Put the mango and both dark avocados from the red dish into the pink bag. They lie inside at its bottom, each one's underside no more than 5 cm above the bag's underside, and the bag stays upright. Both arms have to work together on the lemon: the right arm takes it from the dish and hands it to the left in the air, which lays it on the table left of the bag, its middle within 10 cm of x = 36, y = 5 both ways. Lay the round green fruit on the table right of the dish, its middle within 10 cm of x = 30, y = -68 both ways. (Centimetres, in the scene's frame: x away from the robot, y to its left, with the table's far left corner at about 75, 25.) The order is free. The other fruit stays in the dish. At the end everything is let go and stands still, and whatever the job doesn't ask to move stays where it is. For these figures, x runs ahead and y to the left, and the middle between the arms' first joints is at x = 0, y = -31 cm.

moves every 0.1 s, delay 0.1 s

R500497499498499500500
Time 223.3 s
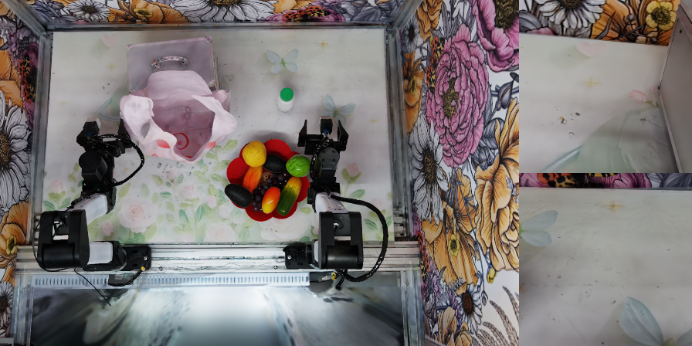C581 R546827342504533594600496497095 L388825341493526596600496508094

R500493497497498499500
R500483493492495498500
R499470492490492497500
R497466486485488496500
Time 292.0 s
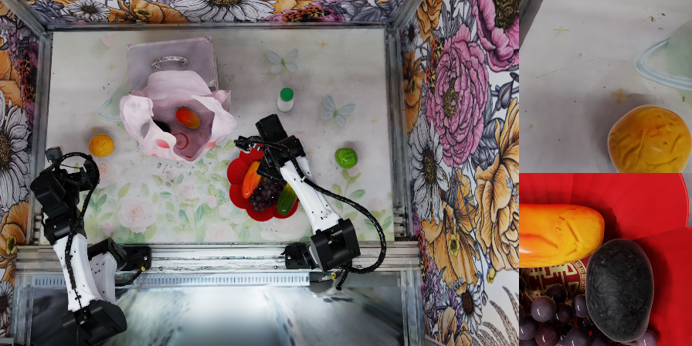C581 R510820309489599509539496592071 L370814309484559579598501519093

R510499500502498498500
R510499500502498498500
R508498499
R506497498
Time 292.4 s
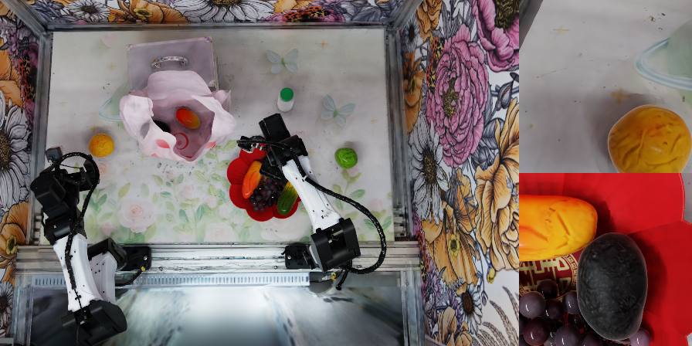C581 R512822310489599509538495593071 L370814309484559579598501519093

R505495497
R505495497
R505495497
R505495497
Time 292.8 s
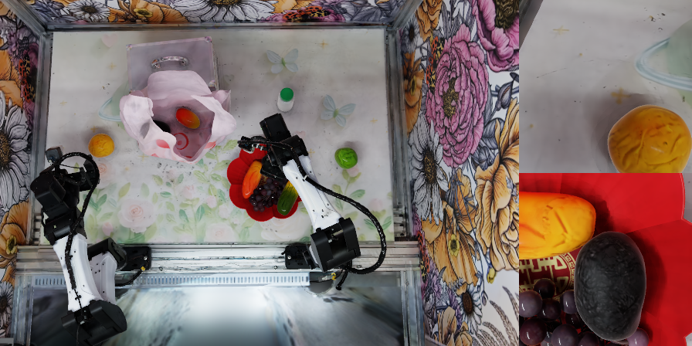C581 R512822310489599509537495593071 L370814309484559579598501519093

R504494497
R503494498
R502495499
R501497498
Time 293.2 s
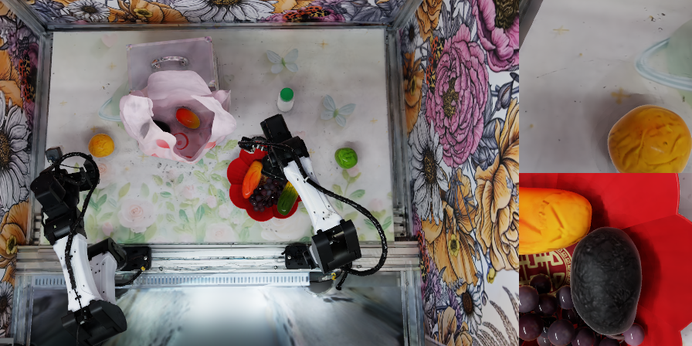C581 R513821310490599512536493593071 L370814309484559579598501519093

hold
hold
hold
hold
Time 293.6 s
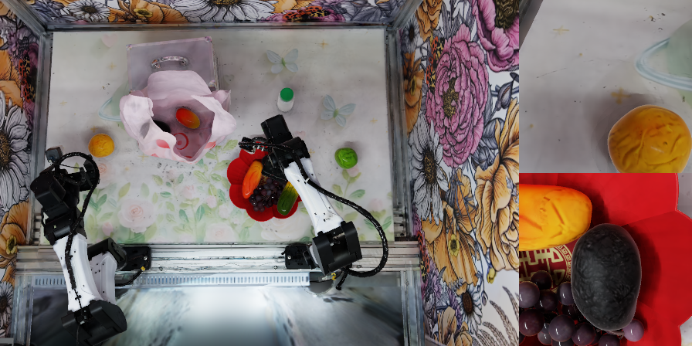C581 R513821310490599511537493593071 L370814309484559579598501519093

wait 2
R499509501
R498517502
R497531504499500500500
R495538507
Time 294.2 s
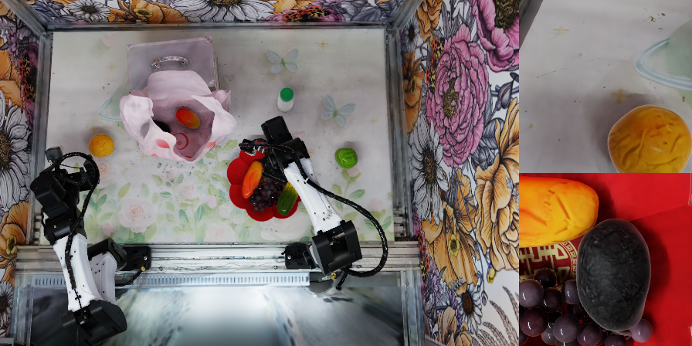C581 R514825308491599509536495593071 L370814309484559579598501519093

R494536510
R493535511
R493531512
R493528511
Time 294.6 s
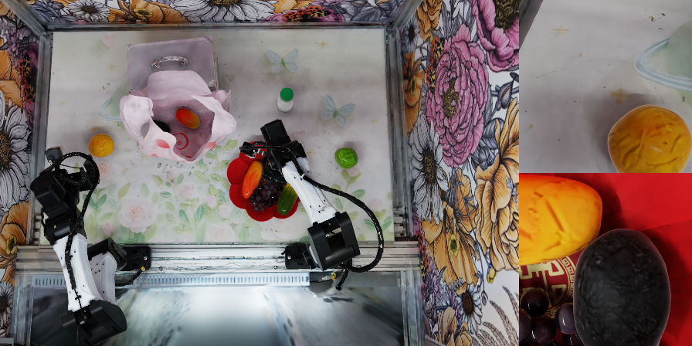C581 R513833309492599509536495593071 L370814309484559579598501519093

R494525509
R494522508
R495519507
R495518505
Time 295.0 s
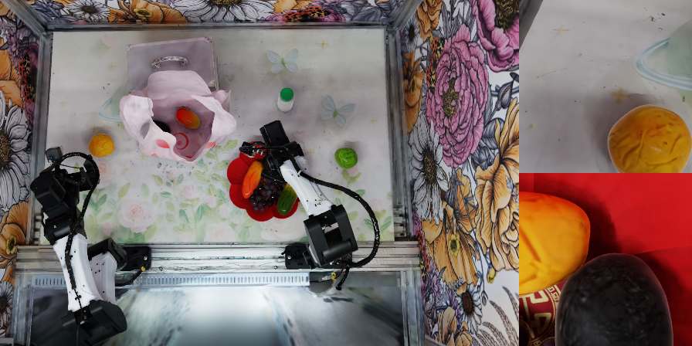C581 R513839311491599510536494593071 L370814309484559579598501519093

R496517504
R496517503
R496518503
R496516502
